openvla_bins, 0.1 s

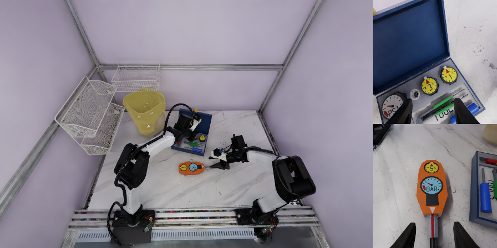R 144 218 876, -86 32 40, -2 -80 59, 45. L 45 48 935, 46 1 89, 73 57 -38, 46. Camera 901, 2 -64 -77

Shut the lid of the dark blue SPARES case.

128 128 128 128 128 128 122 130 117 131 130 124 119 122
